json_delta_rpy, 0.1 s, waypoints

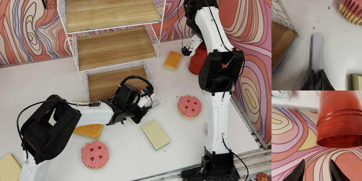R 464 -470 214, 7 -67 -74, 99 13 -1, 43. L 319 -143 16, 30 -64 -71, -90 -44 2, 13. Camera -123 -9 789, 58 -12 -81, -22 -98 -1

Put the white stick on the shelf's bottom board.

{"right": {"position": {"x": 0.2, "y": -0.1, "z": -0.3}, "rotation": {"roll": 0.0, "pitch": 0.4, "yaw": -0.1}}, "left": {"position": {"x": 0.0, "y": 0.0, "z": 70.0}, "rotation": {"roll": -1.1, "pitch": -1.3, "yaw": 0.0}, "grip": 0.00}}
